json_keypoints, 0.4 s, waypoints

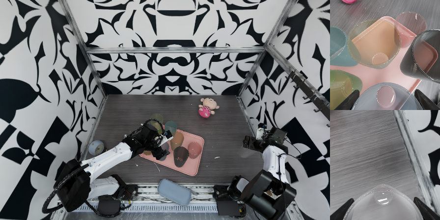R 237 -446 128, 55 -15 -82, -25 -97 1, 81. L 210 61 132, 27 -63 -73, -92 -40 1, 81. Camera -146 61 896, 63 0 -78, 0 -100 0
{"right": {"points": [171.0, -428.2, 226.8, 249.5, -396.6, 127.8, 224.2, -494.8, 128.3]}, "left": {"points": [177.1, 136.7, 219.1, 163.6, 40.7, 132.2, 256.0, 81.3, 131.6]}}

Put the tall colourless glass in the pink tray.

{"right": {"points": [197.9, -377.2, 267.7, 267.0, -331.0, 169.2, 266.1, -425.5, 169.5]}, "left": {"points": [180.9, 136.5, 218.1, 171.7, 39.7, 133.3, 258.1, 77.5, 133.3]}}
